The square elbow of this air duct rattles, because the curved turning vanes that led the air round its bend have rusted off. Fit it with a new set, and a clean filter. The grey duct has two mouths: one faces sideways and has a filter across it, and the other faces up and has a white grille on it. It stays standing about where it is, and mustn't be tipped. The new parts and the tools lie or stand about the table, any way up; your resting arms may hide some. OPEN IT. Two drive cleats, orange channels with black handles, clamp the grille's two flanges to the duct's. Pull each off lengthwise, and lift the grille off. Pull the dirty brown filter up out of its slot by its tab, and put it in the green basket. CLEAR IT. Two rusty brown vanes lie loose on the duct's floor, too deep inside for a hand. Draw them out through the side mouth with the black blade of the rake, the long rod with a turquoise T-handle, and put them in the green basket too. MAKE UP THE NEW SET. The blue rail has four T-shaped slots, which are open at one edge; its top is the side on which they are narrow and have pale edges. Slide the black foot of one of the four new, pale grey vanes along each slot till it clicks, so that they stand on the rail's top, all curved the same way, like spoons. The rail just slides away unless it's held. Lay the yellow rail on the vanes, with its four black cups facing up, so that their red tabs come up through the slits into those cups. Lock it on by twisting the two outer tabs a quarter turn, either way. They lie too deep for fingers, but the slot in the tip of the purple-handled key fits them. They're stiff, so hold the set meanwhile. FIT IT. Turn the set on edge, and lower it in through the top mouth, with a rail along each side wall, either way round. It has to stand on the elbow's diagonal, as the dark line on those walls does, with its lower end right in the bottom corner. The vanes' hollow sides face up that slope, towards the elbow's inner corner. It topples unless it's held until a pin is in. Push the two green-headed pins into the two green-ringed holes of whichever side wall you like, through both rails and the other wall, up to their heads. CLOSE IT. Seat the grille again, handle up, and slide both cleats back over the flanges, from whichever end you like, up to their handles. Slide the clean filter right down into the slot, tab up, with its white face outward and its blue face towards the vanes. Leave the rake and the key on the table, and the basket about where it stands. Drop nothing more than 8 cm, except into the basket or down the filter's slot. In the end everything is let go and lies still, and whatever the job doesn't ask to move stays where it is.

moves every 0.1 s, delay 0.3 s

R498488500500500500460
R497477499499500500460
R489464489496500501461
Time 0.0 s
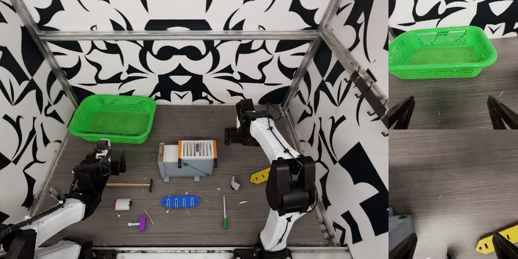C552 R546693383500595531600501497090 L417688369499531595599510497090

R480457478493500501481
R473468465489500500491
R470480456487500500500
R476489456487501499500
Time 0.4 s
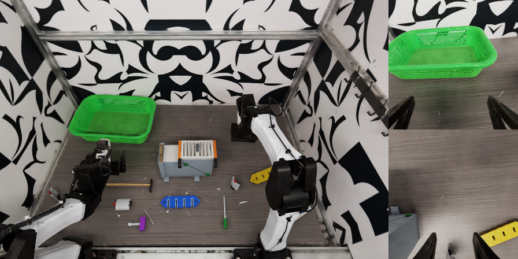C552 R544683383499595532600502497033 L417688369499531595599510497090

R478489457488501499500
R477484459491501499500
R477482462494501499500
R478483464495500499500
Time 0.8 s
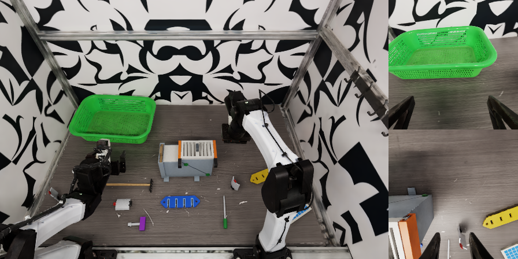C552 R533681373499598519600501500033 L417688369499531595599510497090

R483482468497501499500
R488483472498501499500
R491484476
R493485480500501500500
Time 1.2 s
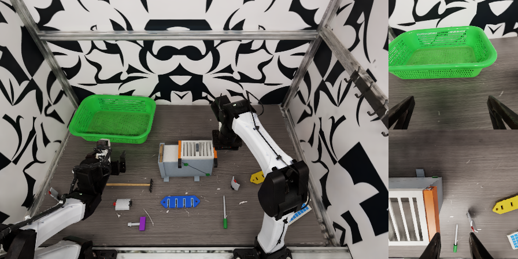C552 R525679363499599512600500503033 L417688369499531595599510497090

R495487482
R497489484
R497491484
R498493484
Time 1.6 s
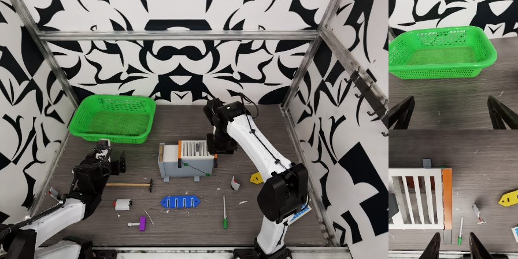C552 R521678359499599511600501503033 L417688369499531595599510497090

R498494484
R498493485499501499500
R500492488
R502492490
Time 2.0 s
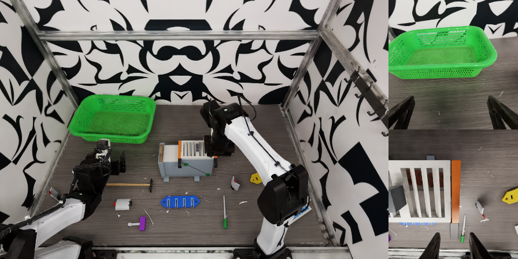C552 R519678357499599511600501503033 L417688369499531595599510497090

R503492491
R503492492
R503492492
R503492492
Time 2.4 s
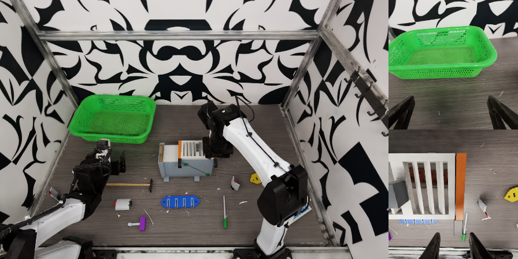C552 R517678356499599511600501503033 L417688369499531595599510497090

R503492493
R503493495
R502495498
hold
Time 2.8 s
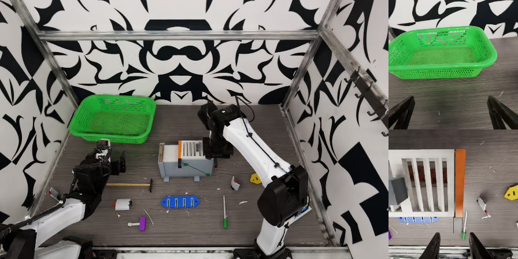C552 R518677355499599510600501503033 L417688369499531595599510497090

hold
R500500502
R499500502
R499500502
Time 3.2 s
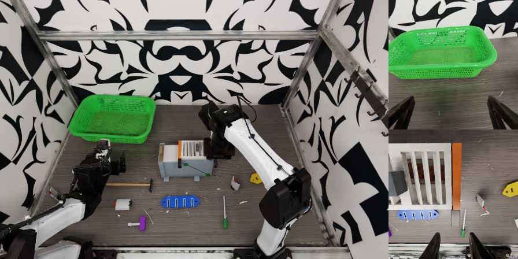C552 R518676353499600510600500502033 L417688369499531595599510497090

R499500502
R499500502
R499500502
hold
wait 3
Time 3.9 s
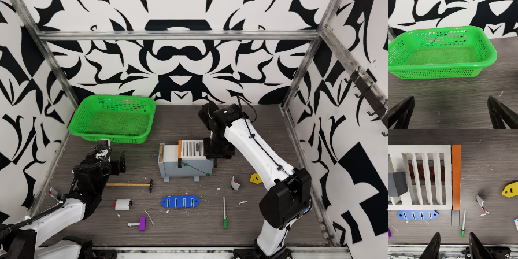C552 R518675353500599511600500502033 L417688369499531595599510497090

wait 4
R501509501
R502517502
R503517501
R504517500
R503514501
R503515500
R503513499
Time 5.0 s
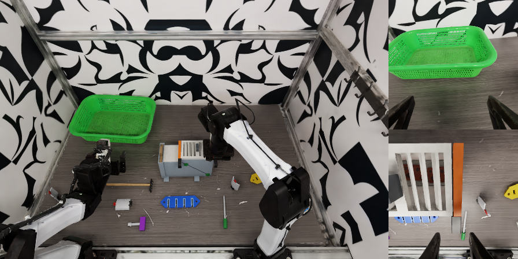C552 R518680354500599510600500502033 L417688369499531595599510497090

R503510499
R503508499
R503508499
R503508499
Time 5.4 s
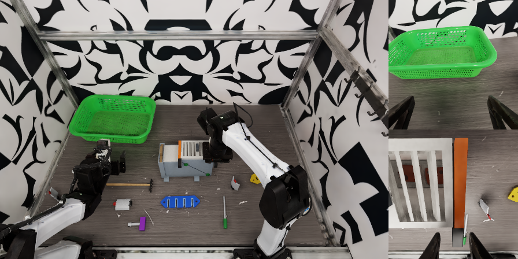C552 R518684354500600510600500502033 L417688369499531595599510497090

R504506498
R504502498
R504500498
R504499497
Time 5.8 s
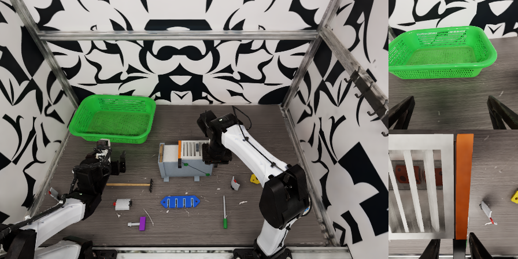C552 R518687355500599510600500502033 L417688369499531595599510497090

R504499496
R504499496
R504499497
R503499498
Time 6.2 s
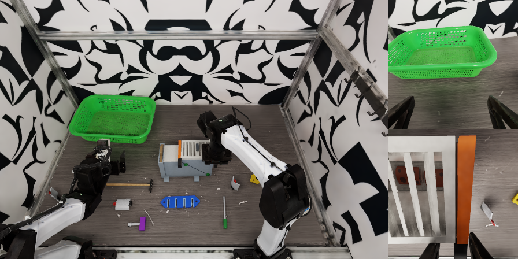C552 R517687355500599511600500503033 L417688369499531595599510497090

R502499499
hold
hold
hold
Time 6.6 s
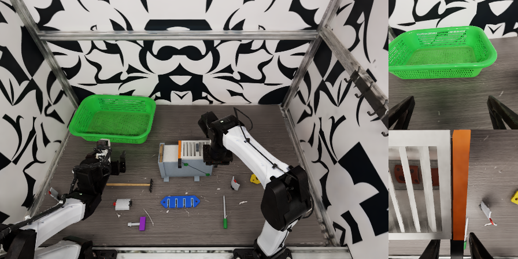C552 R518687354500599511600500503033 L417688369499531595599510497090

R500500499499500500467
R500500499499500500467
R500500499499500500488
R498500500500500500488
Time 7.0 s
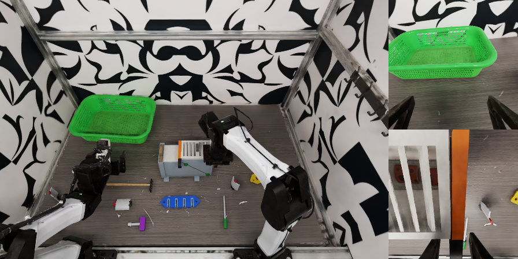C552 R519687354500599511600500503023 L417688369499531595599510497090

R498500500500500500488
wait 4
R500501498499500500490
R501502496498500500490
R501502493
R500502491
R500502488
R501502488497500499490
R501502486
R500502486
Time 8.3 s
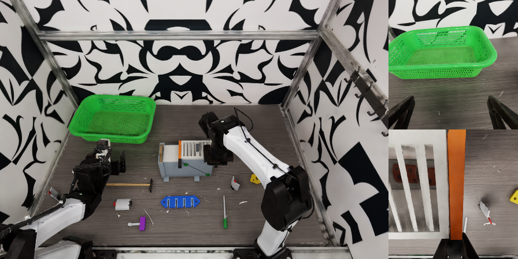C552 R519687354500599511600500503013 L417688369499531595599510497090

R501503483
R501503482
R501503483
R501503484
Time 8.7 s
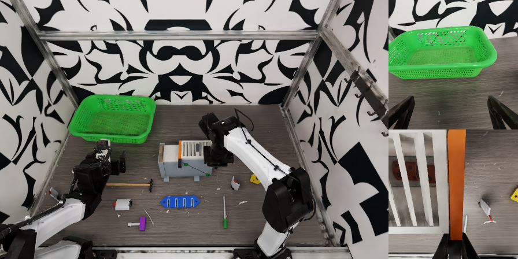C552 R519687352500599510600500503013 L417688369499531595599510497090

R501503484
R501503483
R501503483
R501503485
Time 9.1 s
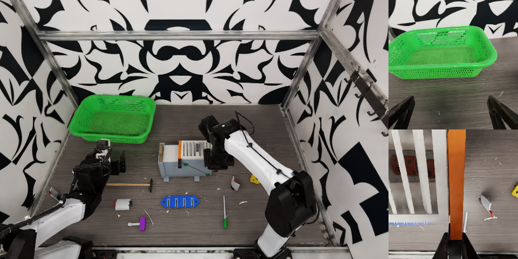C552 R519687349500600510600500503013 L417688369499531595599510497090

R501503485
R501503484
R501503483
R501503483
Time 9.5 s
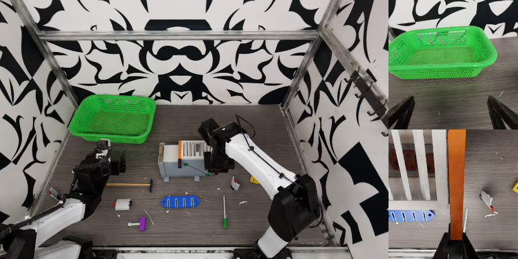C552 R519687346500600510600500503013 L417688369499531595599510497090

R501503485
R501503485
R501503485
R501503484
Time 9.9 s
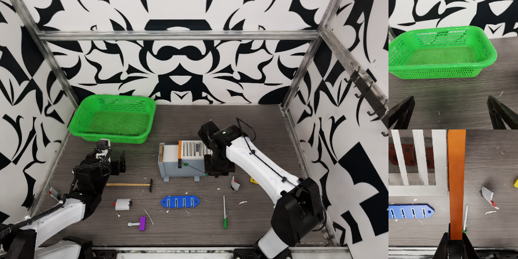C552 R519687343500600510600500503013 L417688369499531595599510497090

R501503484
R501503485
R501503486
R501503485499500500490
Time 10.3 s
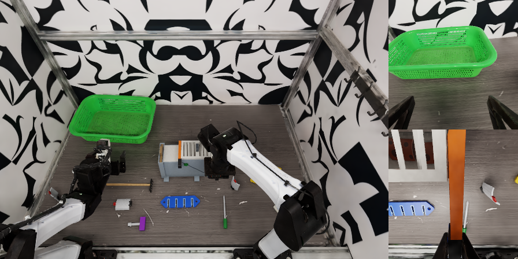C552 R519687341500600510600500503013 L417688369499531595599510497090

R501503484
R501503484500500500490
R500502487
R500502488
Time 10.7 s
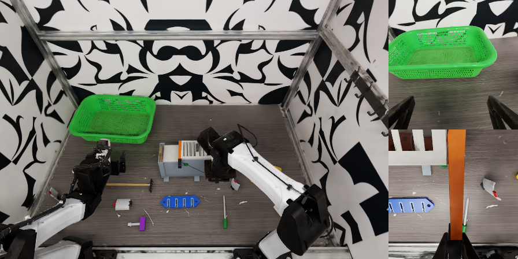C552 R519687338500600510600500503013 L417688369499531595599510497090

R500502489
R500502488501500499490
R501502487
R501502489
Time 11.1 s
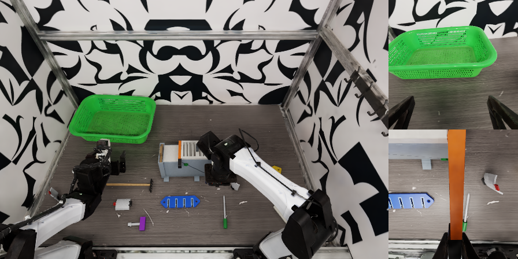C552 R519687334499600510600501503013 L417688369499531595599510497090

R502502494
R502502497
R503503498
R503503498
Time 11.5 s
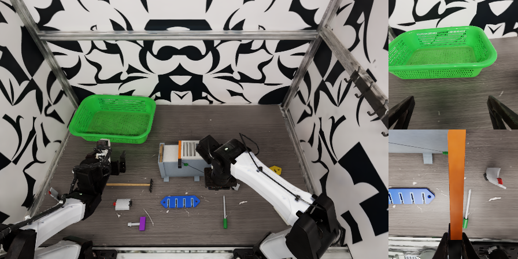C552 R519687331498599510600501504013 L417688369499531595599510497090

R503503498
R502502499
hold
hold
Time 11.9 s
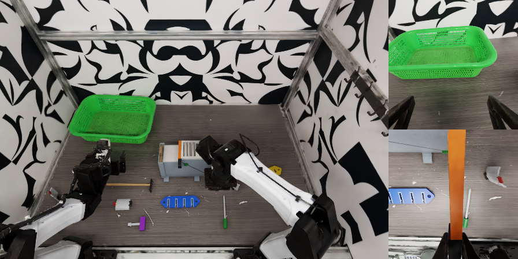C552 R519687331499600510600501504013 L417688369499531595599510497090

hold
hold
hold
hold
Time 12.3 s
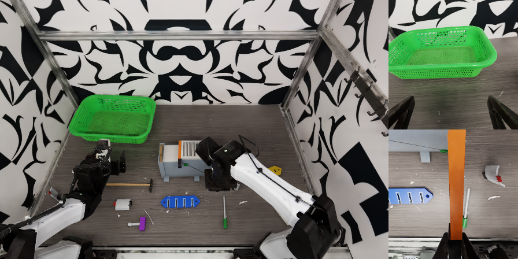C552 R519687330500599510600500503013 L417688369499531595599510497090

R494491507502501502490
R489483513504501504490
R480466525508502506490
R474455535510502508490
R473450540510503508490
R475451540509503508490
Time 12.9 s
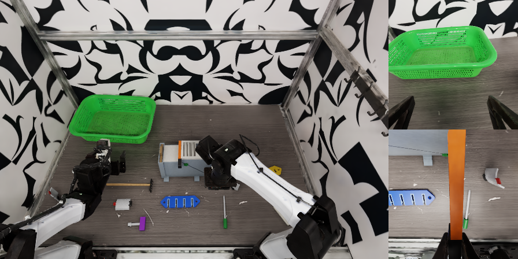C552 R517683334496599515600503503013 L417688369499531595599510497090

R481454542508504507490
R486456545507505506490
R498470546504506504490
R508483545501506501490
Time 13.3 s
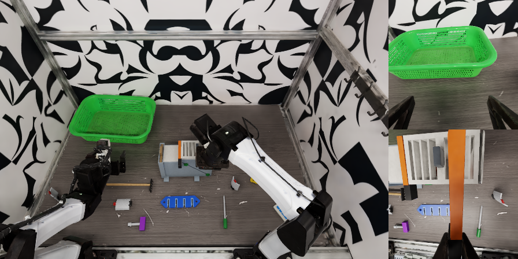C552 R508667345487595527599513502013 L417688369499531595599510497090

R514495541498506499490
R519507536496503498490
R523516533494501497490
R527522530493500496490
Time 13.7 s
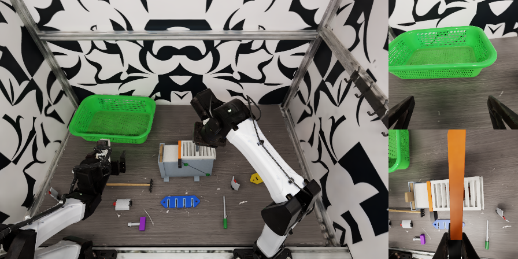C552 R507655360484592536598519496013 L417688369499531595599510497090

R516516522494498498490
R516519518494496498490
R519522516494495498490
R524528519493495497490
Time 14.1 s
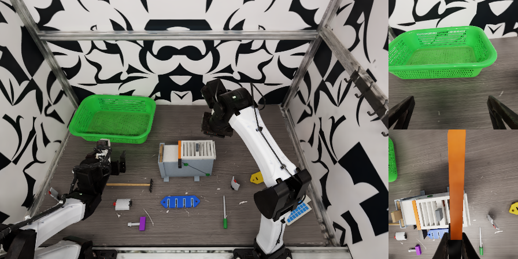C552 R515659370490594533598515488013 L417688369499531595599510497090

R519527516494496497490
R517533516493495497490
R517536515494494498490
R521540517493494498490
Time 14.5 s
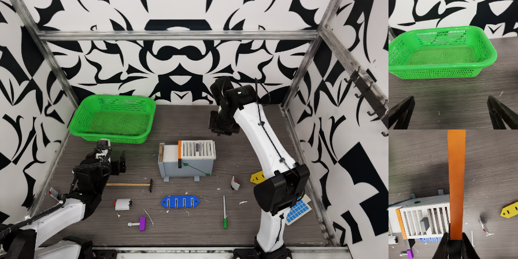C552 R522663374493595529599511488013 L417688369499531595599510497090

R517532515495495499490
R515533515496494499490
R513537512496493499490
R515544512496492499490
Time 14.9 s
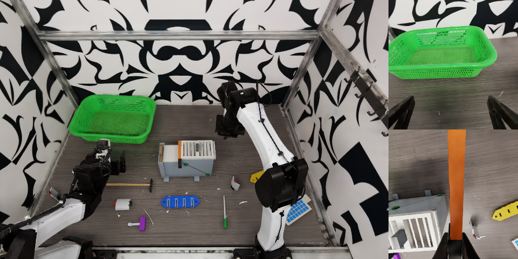C552 R531673377497598522599505490013 L417688369499531595599510497090

R511534511497493500490
R510536511498494500490
R507539510499494500490
R509548506497493500490
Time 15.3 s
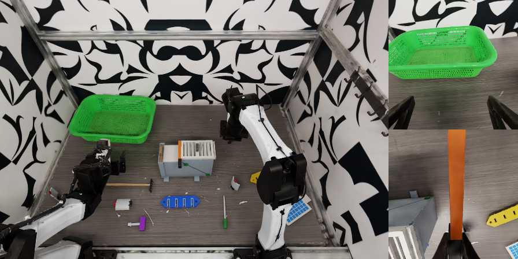C552 R535682378499598517600502494013 L417688369499531595599510497090

R508536507498495501490
R507534507500496501490
R504538505500496501490
R505547499498496501490
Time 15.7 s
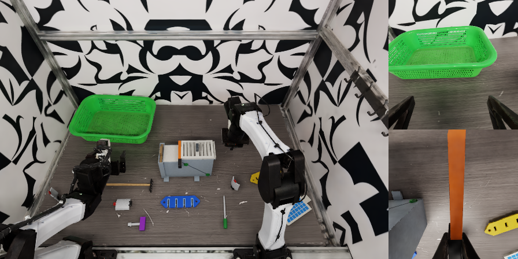C552 R538694377501599514600500498013 L417688369499531595599510497090

R504535502499497501490
R504530504501498502490
R503527504501498502490
R503530499
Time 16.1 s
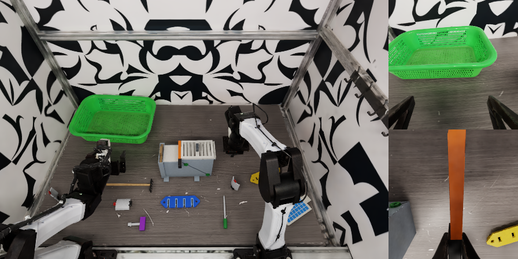C552 R540705375501599511600499501013 L417688369499531595599510497090

R503525498
R502521501
R502517502
R502514503500499502490
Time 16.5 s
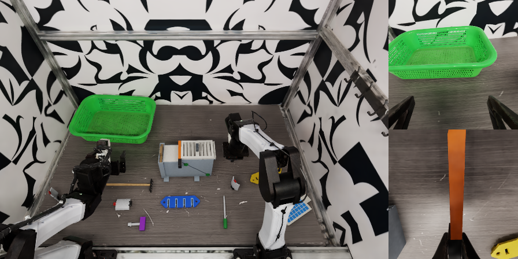C552 R540712374501599511600498502013 L417688369499531595599510497090

R502514503
R502515502
R502517501
R502518500497499501490
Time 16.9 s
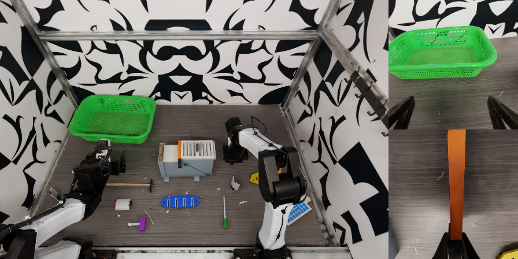C552 R541716373501599512600499502013 L417688369499531595599510497090

R502516501497499501490
R502514501497499501490
R502511500497499501490
R502510500497499501490
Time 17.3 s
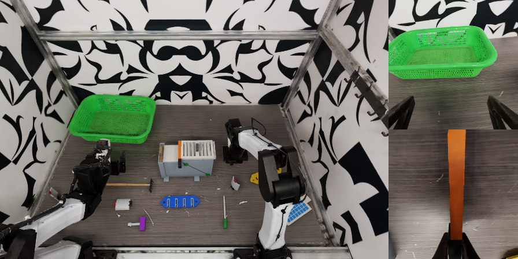C552 R541718374501599513600499502013 L417688369499531595599510497090

R502510499497499501490
R501508500
R500504501
hold
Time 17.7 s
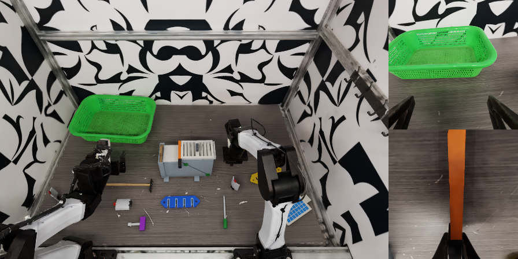C552 R541719373501599512600498502013 L417688369499531595599510497090

R498499501
R498499501
hold
hold
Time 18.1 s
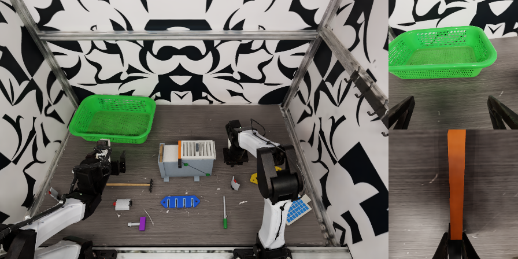C552 R542721373501599510600498503013 L417688369499531595599510497090

hold
R500499501501500501520
R500499501501500500520
R500499501501500500517
hold
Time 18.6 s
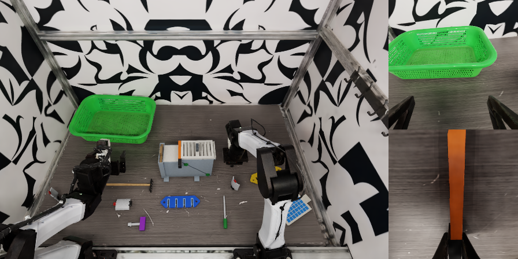C552 R541721373500599510600499503014 L417688369499531595599510497090

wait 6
R500485498
R500471497
R496451507502500501500
R493434519505500501500
R488425524507500501500
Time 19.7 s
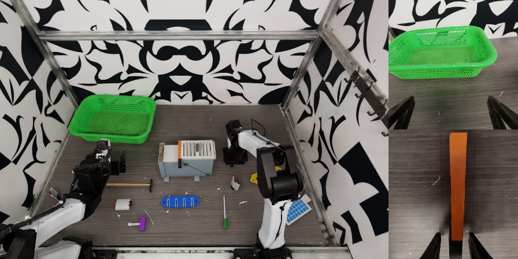C552 R541720373500599510600499503032 L417688369499531595599510497090

R486427519506500501500
R480433506504500500500
R473439497502500499500
R463449485501501498500
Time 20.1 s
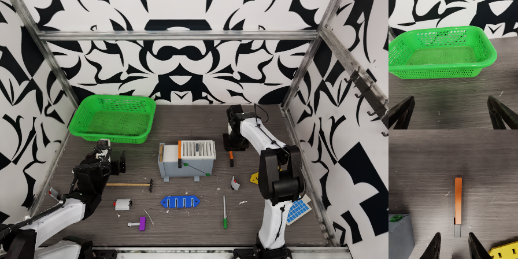C552 R539702383498598519600501503032 L417688369499531595599510497090

R457456479500502497500
R459473473498503497500
R463483473498504497500
R469492474498506496500
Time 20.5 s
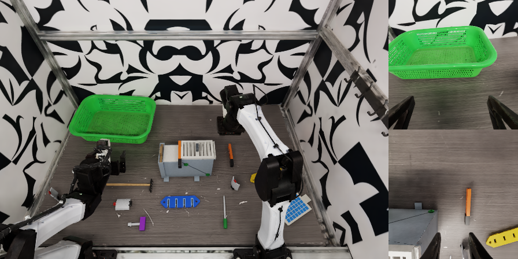C552 R527678385496596529600502507032 L417688369499531595599510497090

R482495482499506496500
R480494483501506497500
R477496481502505498500
R470495477503505498500
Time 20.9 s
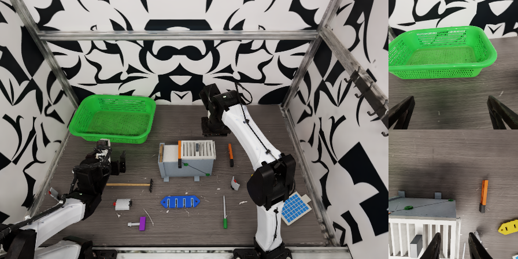C552 R514672377497596528600501508032 L417688369499531595599510497090

R477495481502504498500
R480496478502504498500
R481497477503505499500
R476497472504505499500
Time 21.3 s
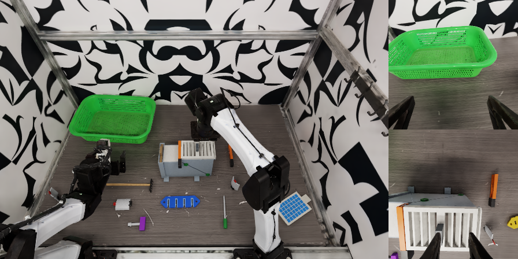C552 R505672372498596529600500507032 L417688369499531595599510497090

R481496477504504499500
R481494479505504501500
R486494482505505501500
R487495481505505501500
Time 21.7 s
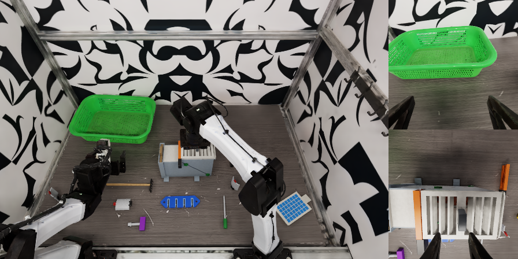C552 R497674364500596529600498507032 L417688369499531595599510497090

R485495482506504501500
R488494485505504502500
R492494490505504502500
R495494494505504502500
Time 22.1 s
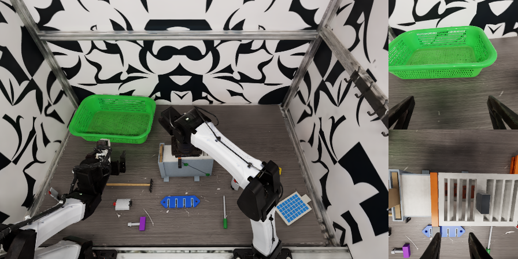C552 R491675358500596529600498506032 L417688369499531595599510497090

R495495494505503501500
R495495494505502501500
R495494494505502501500
R496494494504502501500
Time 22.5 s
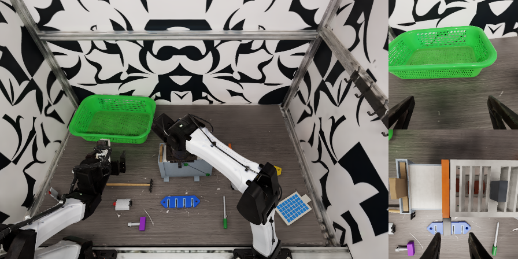C552 R487676354500595530600499505032 L417688369499531595599510497090

R496494495504502502500
R497493496504502501500
R499493498504502501500
R500492499504502501500
